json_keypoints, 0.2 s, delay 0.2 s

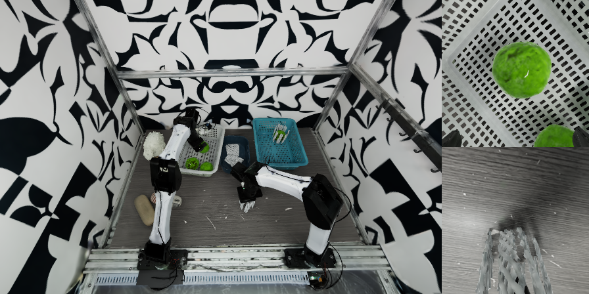R 236 -64 57, -1 0 -100, 21 -98 0, 0. L 536 196 122, 32 -7 -94, -74 -64 -21, 90. Camera -127 63 907, 63 0 -78, -1 -100 0
{"right": {"points": [236.7, -64.1, 177.0, 233.6, -54.1, 57.1, 237.7, -73.7, 57.0]}, "left": {"points": [497.0, 204.9, 235.7, 495.1, 161.0, 111.1, 576.9, 231.7, 133.9]}}

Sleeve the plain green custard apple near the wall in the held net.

{"right": {"points": [236.7, -64.1, 177.1, 232.3, -48.2, 57.2, 238.9, -79.5, 57.0]}, "left": {"points": [508.0, 192.3, 201.0, 508.9, 146.0, 77.0, 591.0, 217.9, 101.1]}}
